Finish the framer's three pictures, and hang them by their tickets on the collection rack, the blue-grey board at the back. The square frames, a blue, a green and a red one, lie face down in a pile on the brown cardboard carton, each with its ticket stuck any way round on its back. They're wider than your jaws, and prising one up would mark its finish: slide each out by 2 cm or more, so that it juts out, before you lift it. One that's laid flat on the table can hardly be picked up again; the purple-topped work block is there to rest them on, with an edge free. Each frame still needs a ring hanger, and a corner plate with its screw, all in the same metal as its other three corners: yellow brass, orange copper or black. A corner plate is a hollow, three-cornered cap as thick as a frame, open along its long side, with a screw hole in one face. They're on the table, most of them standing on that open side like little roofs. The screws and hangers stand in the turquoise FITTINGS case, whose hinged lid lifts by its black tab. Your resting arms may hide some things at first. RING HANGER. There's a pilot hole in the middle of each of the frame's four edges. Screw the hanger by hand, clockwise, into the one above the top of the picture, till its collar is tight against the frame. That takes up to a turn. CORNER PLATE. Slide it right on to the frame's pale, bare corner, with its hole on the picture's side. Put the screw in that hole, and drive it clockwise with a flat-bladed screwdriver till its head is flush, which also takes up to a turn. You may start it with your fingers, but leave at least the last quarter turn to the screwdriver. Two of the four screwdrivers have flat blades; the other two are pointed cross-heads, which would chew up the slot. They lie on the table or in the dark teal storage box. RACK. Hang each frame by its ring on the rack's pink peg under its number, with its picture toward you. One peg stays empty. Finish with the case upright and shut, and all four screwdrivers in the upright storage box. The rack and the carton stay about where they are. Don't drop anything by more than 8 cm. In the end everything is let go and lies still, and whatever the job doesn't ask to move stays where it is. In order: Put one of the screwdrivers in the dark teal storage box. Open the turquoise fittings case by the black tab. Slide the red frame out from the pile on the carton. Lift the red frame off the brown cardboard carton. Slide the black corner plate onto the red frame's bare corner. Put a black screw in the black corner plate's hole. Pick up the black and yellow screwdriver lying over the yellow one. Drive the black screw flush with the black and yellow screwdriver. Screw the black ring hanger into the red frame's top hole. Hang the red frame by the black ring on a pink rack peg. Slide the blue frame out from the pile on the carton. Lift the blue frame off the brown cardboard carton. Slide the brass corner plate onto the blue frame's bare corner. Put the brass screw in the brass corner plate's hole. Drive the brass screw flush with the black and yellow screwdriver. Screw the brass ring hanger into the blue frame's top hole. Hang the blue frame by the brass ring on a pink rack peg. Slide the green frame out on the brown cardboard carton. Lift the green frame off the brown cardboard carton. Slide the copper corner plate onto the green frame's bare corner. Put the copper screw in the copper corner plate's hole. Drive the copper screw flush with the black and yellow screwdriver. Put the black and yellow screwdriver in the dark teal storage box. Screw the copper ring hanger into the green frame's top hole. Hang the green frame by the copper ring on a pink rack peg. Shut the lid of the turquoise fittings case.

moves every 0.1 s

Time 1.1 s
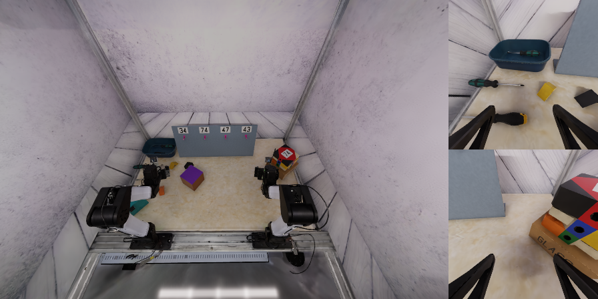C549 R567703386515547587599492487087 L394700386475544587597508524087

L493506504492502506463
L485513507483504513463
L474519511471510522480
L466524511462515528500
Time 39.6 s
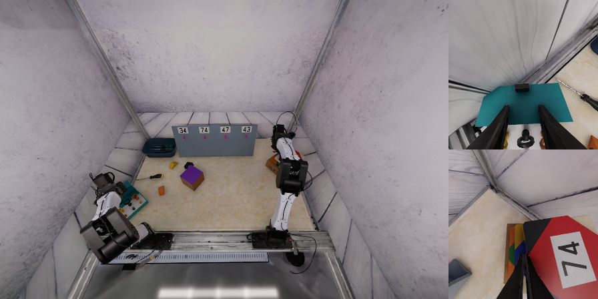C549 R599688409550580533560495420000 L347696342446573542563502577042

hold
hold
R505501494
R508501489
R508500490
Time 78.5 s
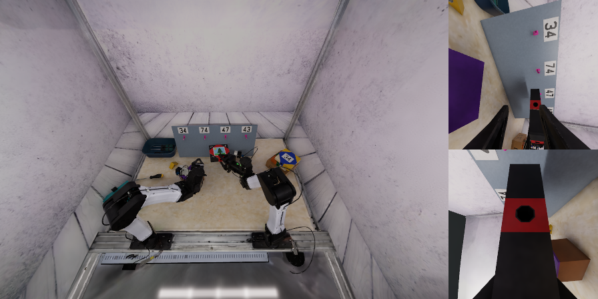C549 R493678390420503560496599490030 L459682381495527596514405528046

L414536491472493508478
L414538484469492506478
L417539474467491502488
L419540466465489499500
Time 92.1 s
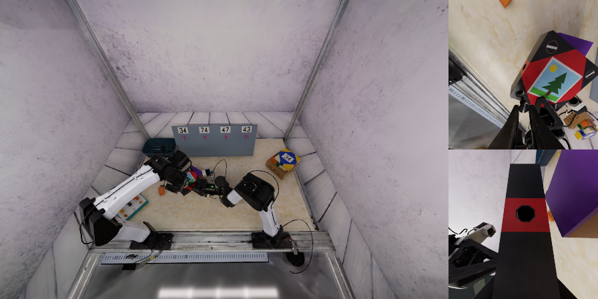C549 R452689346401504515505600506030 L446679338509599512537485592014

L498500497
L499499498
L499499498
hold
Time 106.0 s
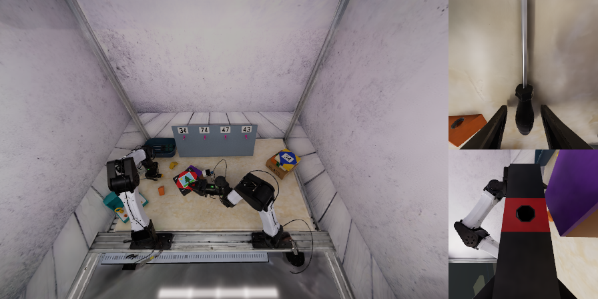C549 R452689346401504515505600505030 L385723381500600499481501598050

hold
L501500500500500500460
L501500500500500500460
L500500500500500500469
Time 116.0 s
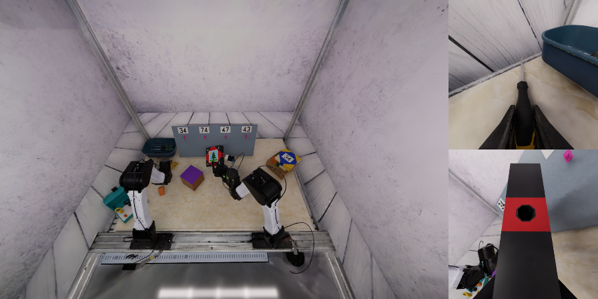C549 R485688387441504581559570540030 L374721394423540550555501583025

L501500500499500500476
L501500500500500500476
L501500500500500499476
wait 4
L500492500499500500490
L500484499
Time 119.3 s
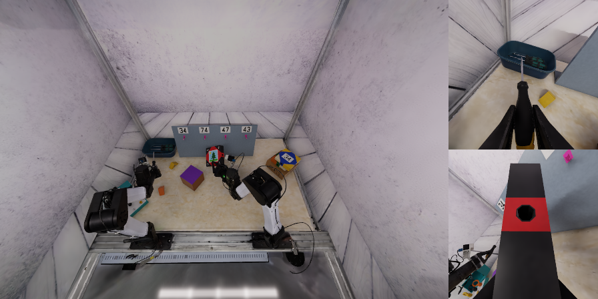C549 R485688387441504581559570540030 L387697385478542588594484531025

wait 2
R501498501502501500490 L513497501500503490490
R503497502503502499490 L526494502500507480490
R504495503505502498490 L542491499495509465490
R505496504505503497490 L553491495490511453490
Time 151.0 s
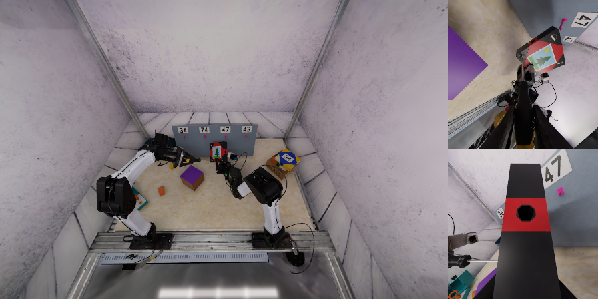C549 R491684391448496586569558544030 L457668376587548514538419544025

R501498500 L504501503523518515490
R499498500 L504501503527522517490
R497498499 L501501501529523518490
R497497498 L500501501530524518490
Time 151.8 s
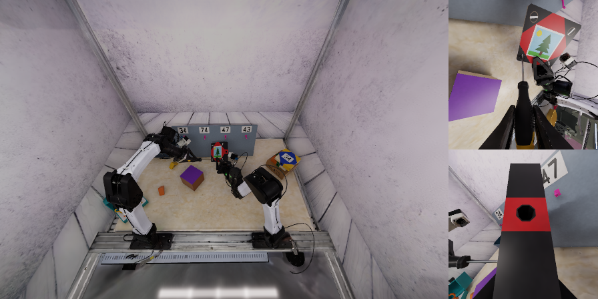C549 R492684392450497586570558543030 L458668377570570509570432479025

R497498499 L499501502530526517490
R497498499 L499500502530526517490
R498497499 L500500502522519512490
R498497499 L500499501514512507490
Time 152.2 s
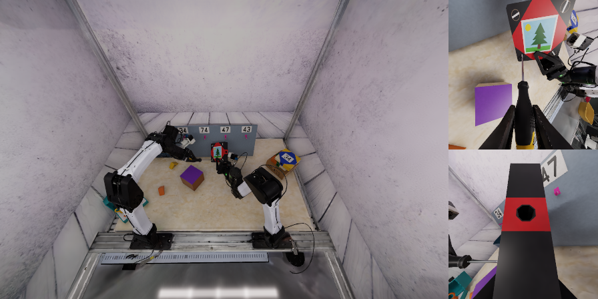C549 R491685392450498586570558542030 L458669377562578512571451450025

R498495499 L501497500508506503490
R498494499 L501496500505503501490
R498495499 L501496500504502500490
R498495499 L501496500503502500490
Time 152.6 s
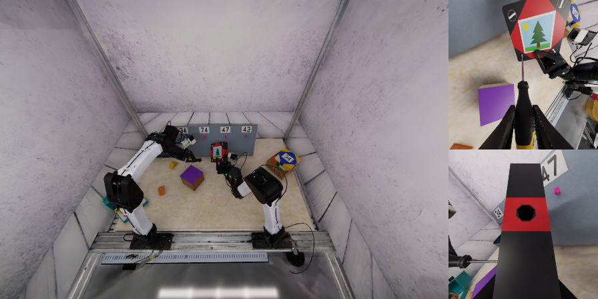C549 R491685391450498586570558542030 L458670377560579513571455445025

R498495499 L502496500
R499495499 L502496500
R499495500 L502496501
R499495500 L502496501
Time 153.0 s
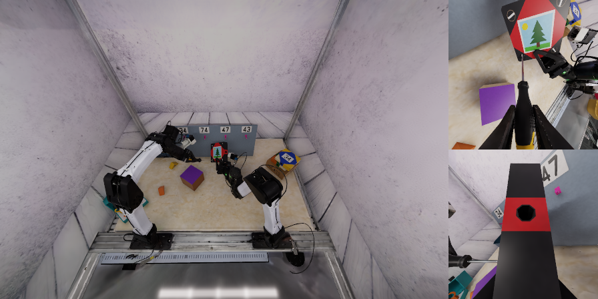C549 R491684391449497586570558543030 L458669377560579513571456444025

R499495500 L502497501
R499495500 L502497501
R499495500 L502497501
R499495500 L502497501
R499495500 L502497501
R499495500 L501497501
R499495500 L501498501
R499496500 L501498502
R499496500 L501498502
R499496500 L501498502
R499496500 L501498502
R499496500 L501498501
R499497500 L501499501
R499497500 L501499501
R500497500 L501499501
R500497500 L501499502
R500497500 L501499501
R500497500 L501499501
R500497500 L501499501
R500497500 L501499501
R500497500
R500497500
R500497500 L502500502509507504490
R500498500 L503500503517514509490
R500498499 L504500504524520514490
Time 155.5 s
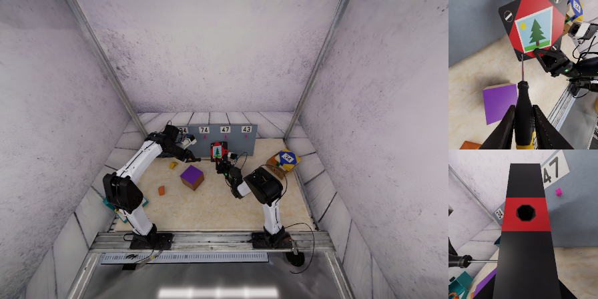C549 R491684392449496586569558543030 L457668377557581516569464437025

L505500504528523517490
L504502504529525518490
L504503504530526518490
L504503504530526517490
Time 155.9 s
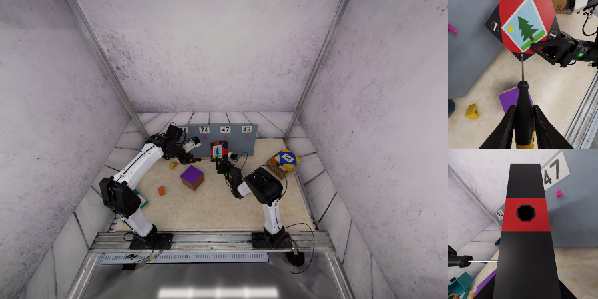C549 R491683392449496586569558544030 L458668377546585527556496417025

L504503504530527518490
L504503504529527518490
L504503504529527518490
L504503504529527518490
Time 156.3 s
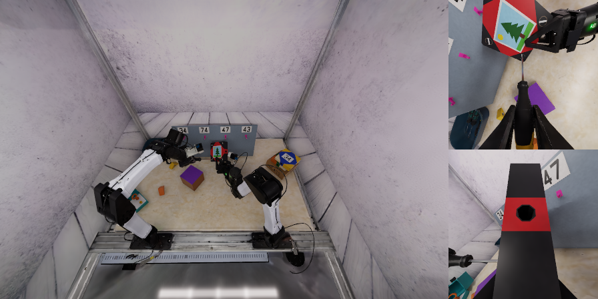C549 R491683392449495586569558544030 L458667377539583541532529410025

L505503503529527518490
L505503503520521513490
L505503503512514508490
R500503500 L505504503505508504490
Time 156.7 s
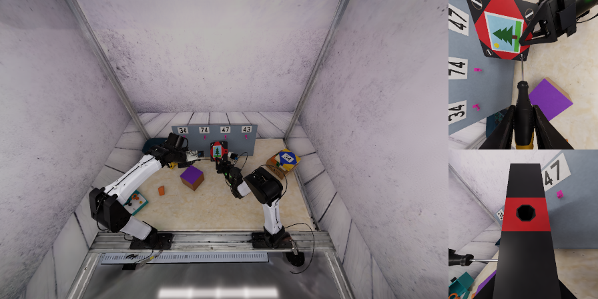C549 R491683391449495586569558544030 L458667378536579549512549413025

R500503500 L506505502503505502490
R500503500 L506505501502504501490
R500503500 L505505501501504500490
R500503500 L505506501501503500490
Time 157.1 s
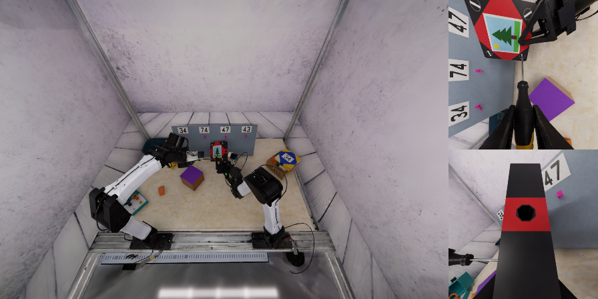C549 R491683391449495586569558544030 L458667378536579550509550414025

R500503500 L505506501501503499490
R500503500 L505505501
R500502500 L505505501
R500502500 L505505501
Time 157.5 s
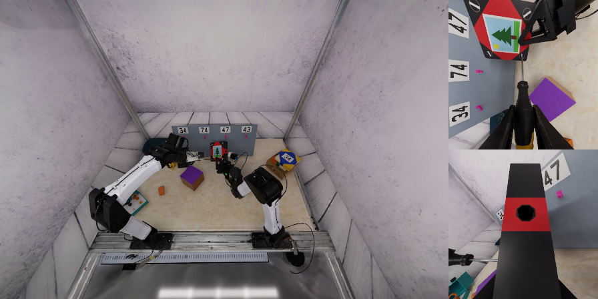C549 R491683392449495586569558544030 L458667378536579550509551414025

R500502500 L505505501
L505504501
L505504501
L505504501
L505503501507508504490
L505502501514514509490
L505501502520519513490
L505499502523522516490
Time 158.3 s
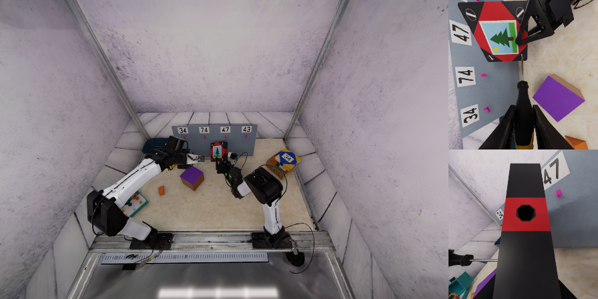C549 R491683392449496586569558544030 L458668378536575556496561421025

L505499502525523517490
L505499502526524519490
L505499502520519515490
L505498502513514511490
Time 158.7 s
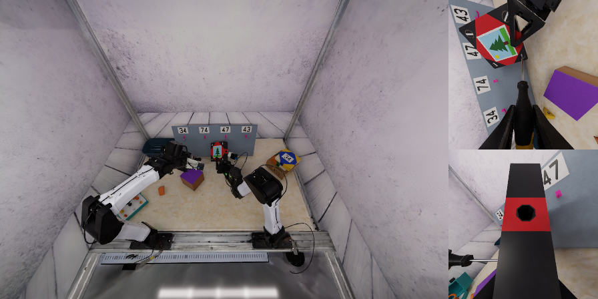C549 R491683392450495586569558543030 L458667378537567564477573436025

L505499502508510508490
R498502499 L504500501505508506490
R498502498 L504501500504507505490
R498503498 L503502499503506505490
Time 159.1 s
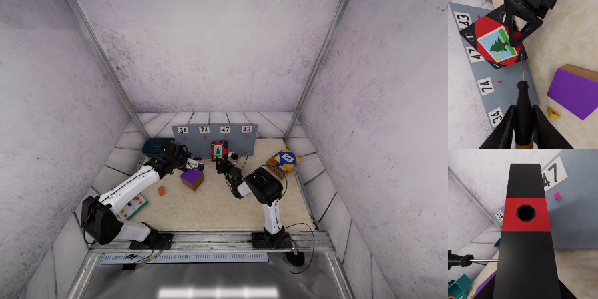C549 R492683392451495587569558543030 L459667378537566565473575439025

R497503498 L503502499503506505490
R498503498 L503502499503506504490
R498503498 L503502499503506504490
R498502498 L503502499503505504490
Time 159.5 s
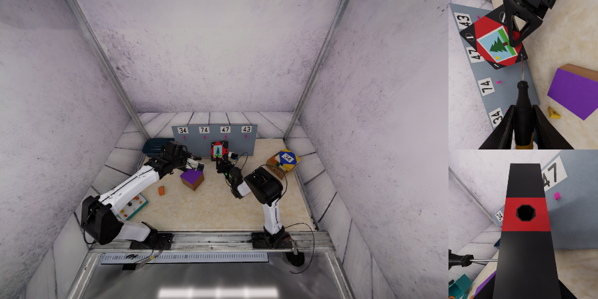C549 R492683392451495587569558543030 L459667378537566565473575440025

R498502498 L503502499502505504490
R498502498 L503502499502505504490
R498502498 L503502499502505504490
R498502498 L503503498496501500490
R498502498 L502503497490496496490
R498502498 L501503496485492493490
L501503496481488489490
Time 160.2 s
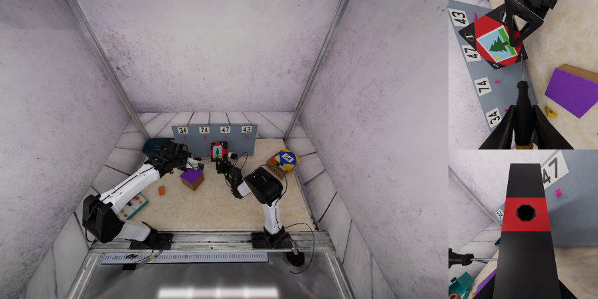C549 R491684391449496586569558543030 L458667378535570563475571435025

L500500496483489489490
R501497501 L499498495486491490490
R503496502502503500490 L496494493490494491490
R504496503502504500490 L493491491492497493490
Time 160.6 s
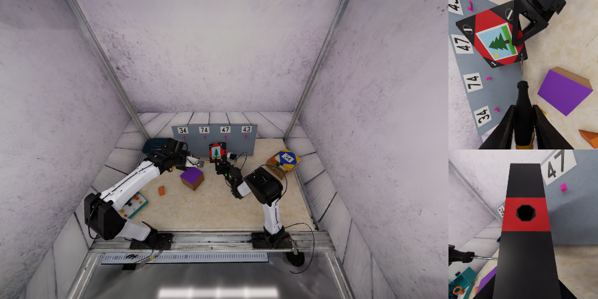C549 R489684390446497584567558546030 L457667377534574558483565426025

R506496504502505500490 L491486491495498493490
R507496505502505500490 L489481491498498494490
R509497507501506500490 L493482491499498494490
R510499508500506500490 L496485492499499495490
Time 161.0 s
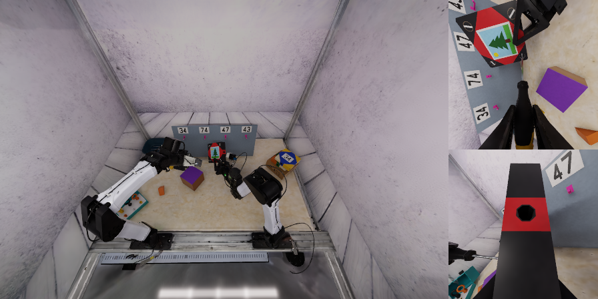C549 R488682389444494583566558549030 L455665376535574557485565425025

R511504509499506499490 L497488494498499496490
R510506509498506499490 L497491494498499496490
R510506508498506499490 L497491494498499496490
R510507508498506499490 L497492494498499496490
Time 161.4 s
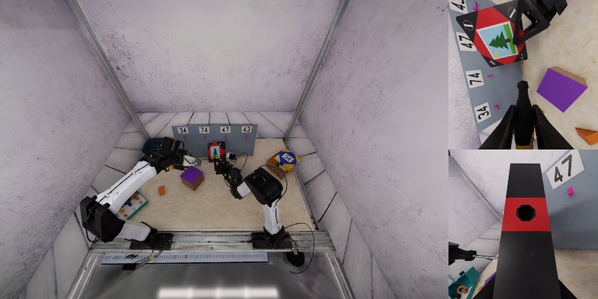C549 R488681389444493583566557549030 L455665376536574557486565425025

R509507508497506498490 L498492494498499497490
R508508507497505498490 L498492494498499498490
R508509507497504498490 L498494495
R507511506496504498490 L498497495
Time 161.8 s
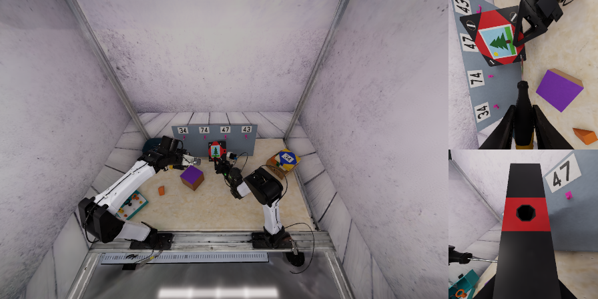C549 R489680390446491584566558548030 L455663375538574556488564424025

R504511503496502497490 L497499498
R502511503496501497490 L498499502
R501510502497500498490 L499499503
R501507501 L499499504
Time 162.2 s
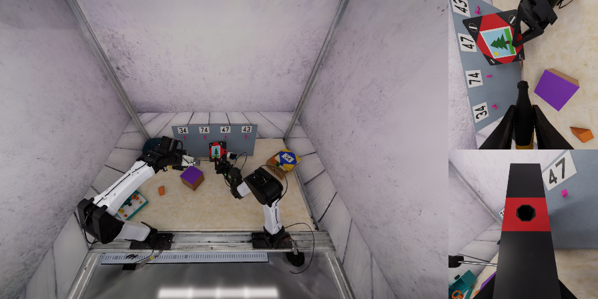C549 R489682390448494585568558546030 L455663374538575555488563423025

R501504501 L499499504
R500503500 L499499504
R499503499 L499499504
R498503499 L499499503
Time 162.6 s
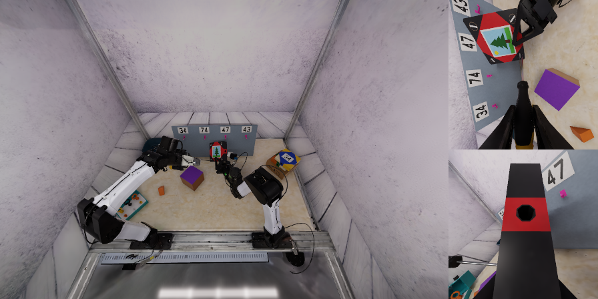C549 R490682391448495585568558545030 L454663374537574555488563423025

R499503499 L500499503
R499503499 L500500502
R499503499
R499503500
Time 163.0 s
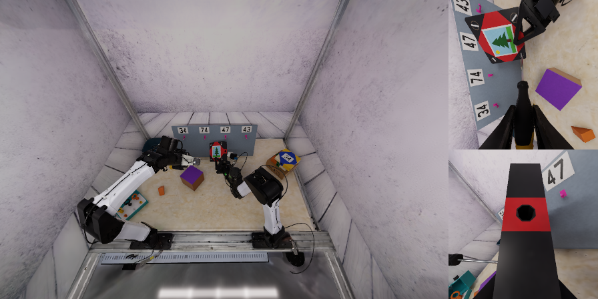C549 R490682391448495585568558545030 L454662374537574556489564424025

R500503500
R500502500
R500502500
R500503500
R500502500
hold
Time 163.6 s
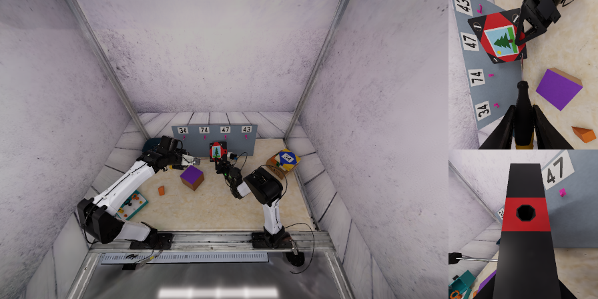C549 R490683391448495585568558545030 L454662375537574557489564424025

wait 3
L494497495
L487492490
L478492492499495500490
L474491494499490499490
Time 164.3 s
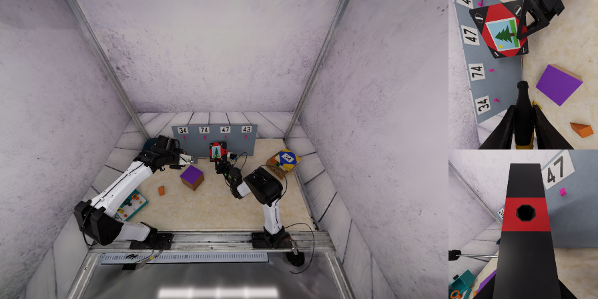C549 R490683391448495585568558545030 L450661375535573558492564424025

L470499502498480498490
L467508509496471497490
L460518513496461495490
L455523515498453493490
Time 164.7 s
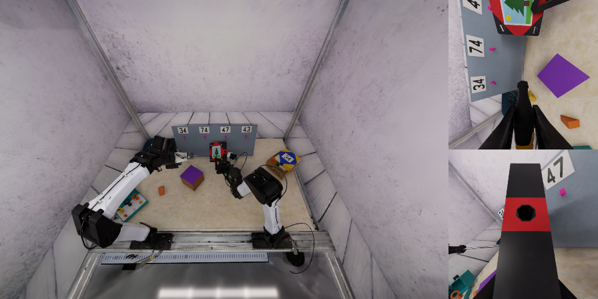C549 R490683391448495585568558545030 L440663377520574564515562423025

L452524516501449490490
L452520516505448489490
L452515517510448487490
L452514517513448486490
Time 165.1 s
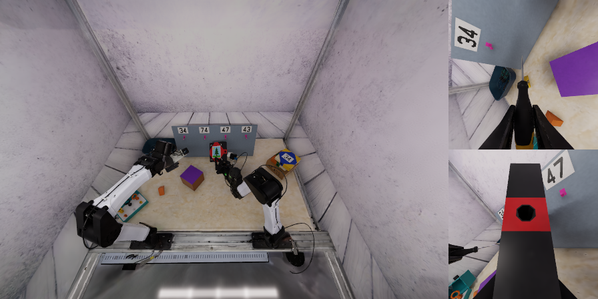C549 R490683391448495585568558545030 L426671380494573569554560441025

L452514518517449486490
L452514519519450486490
L451515520522451486490
L449515520524452486490
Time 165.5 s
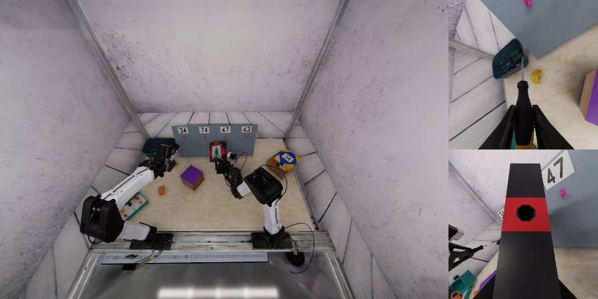C549 R490683391448495585568558545030 L413677385470565570581556482025

L447516520527453486490
L446516519530454486490
L445519518532455487490
L445520517534456487490
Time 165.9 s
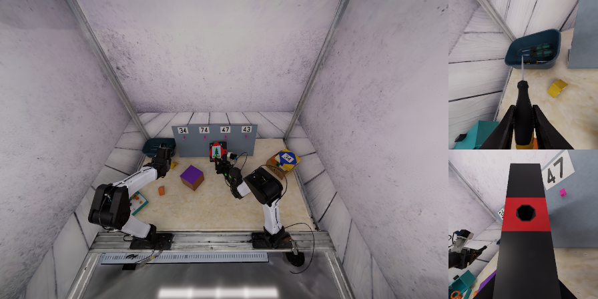C549 R490683391448495585568558545030 L397686390447555565584543532025

L445523516536458487490
L446525514538460486490
L452527512537464487490
L459529511535469488490
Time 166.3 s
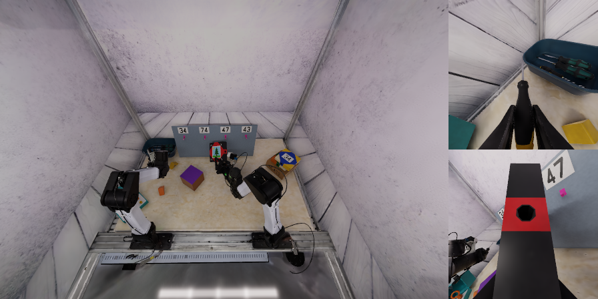C549 R490683391448495585568558545030 L381698394431545557569516571025

L471531508526477492490
L479535504519484496490
L488535498509490499490
L493536494502494501490
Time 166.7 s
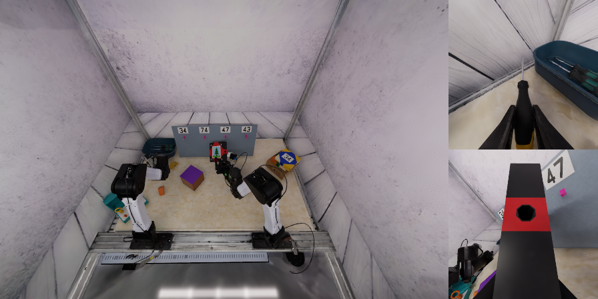C549 R490683391448495585568558545030 L375711396426541553558500581025

L496523493500495502490
L496511494500496502490
L496503494500496502490
L496502494499497503490
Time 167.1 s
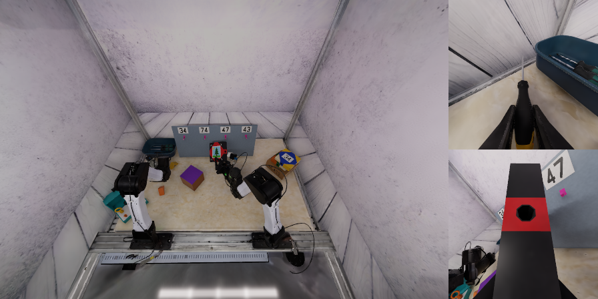C549 R490683391448495585568558545030 L375714396426541553558499582025

L496503493498497503490
L496503493498497503490
L497504493498498502490
L498505495498498502490
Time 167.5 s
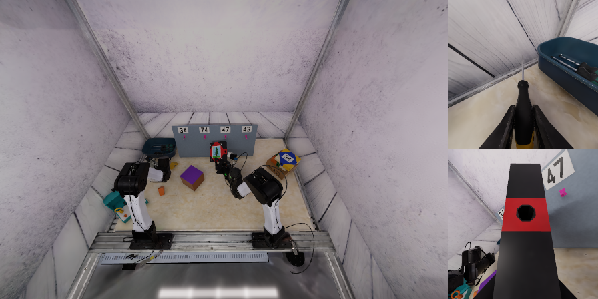C549 R490683391448495585568558545030 L374714395424540551556499583025

L499504497
L500503499
hold
hold
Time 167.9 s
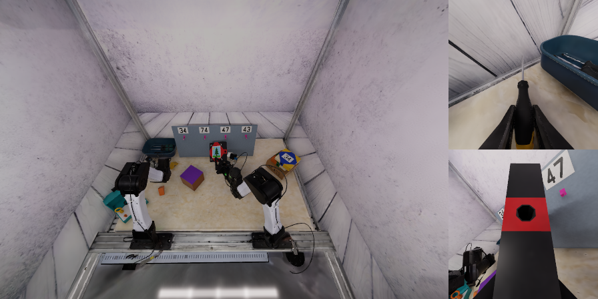C549 R490683391448495585568558545030 L374715394423540550555501584025

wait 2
L501505501
L501509501
L500511501
L500510501
L500508501
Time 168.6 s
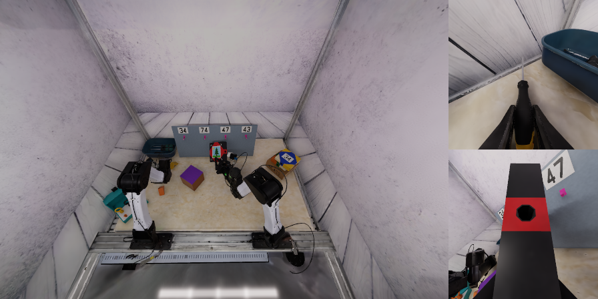C549 R490683391448495585568558545030 L374719394423540549555502584025

L501507502
L501508501
L501506500
L500503500
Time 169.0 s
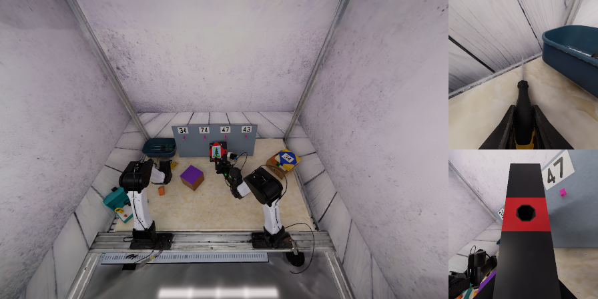C549 R490683391448495585568558545030 L374721394423540550555502584025

hold
L500500500500501500526
L501501500500501500526
L501501499499501500523
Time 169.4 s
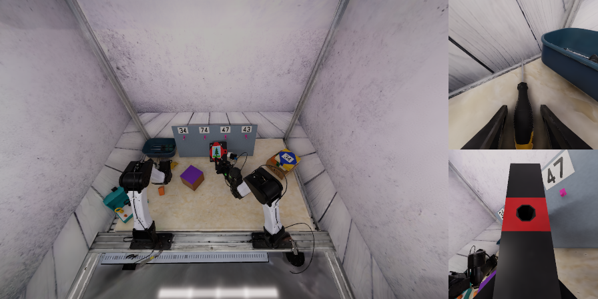C549 R490683391448495585568558545030 L374720395423539550555500584049

L501502499
L501503498
L501502499
L501502499
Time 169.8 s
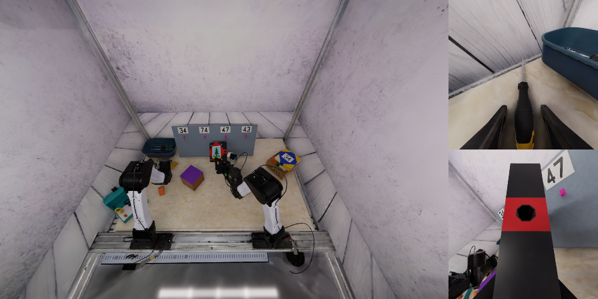C549 R490683391448495585568558545030 L374721394423539550555501584050

hold
hold
hold
hold
hold
